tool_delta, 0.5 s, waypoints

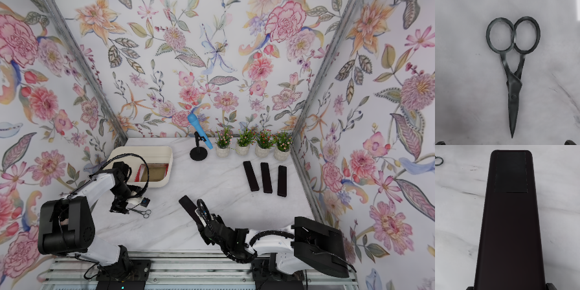R -66 785 278, -59 54 60, 71 0 70, 47. L -412 806 365, 0 100 0, -26 0 -97, 82. Camera 870, 0 73 68, 100 0 0

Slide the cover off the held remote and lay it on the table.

R499500500500500500454 L607477460495502446501
